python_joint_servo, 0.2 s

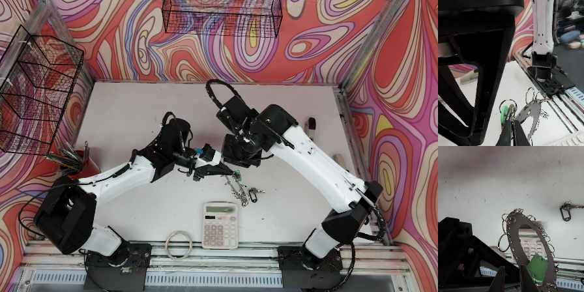R joints 48 95 105 -83 -3 56, 223 -47 254, 14 25 -96, -13 -95 -27, 13. L joints -36 86 51 6 66 36, 199 -35 228, -26 -95 -19, -94 29 -16, 2. Camera -123 -5 932, 50 0 -87, 1 -100 1
right.servo_j([0.845, 1.660, 1.832, -1.443, -0.052, 0.982])
right.gripper.move(0.013)
left.servo_j([-0.631, 1.496, 0.896, 0.110, 1.155, 0.633])
left.gripper.move(0.002)

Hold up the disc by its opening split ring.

right.servo_j([0.930, 1.532, 1.720, -1.424, 0.162, 1.039])
left.servo_j([-0.629, 1.495, 0.864, 0.218, 0.996, 0.356])
left.gripper.move(0.000)
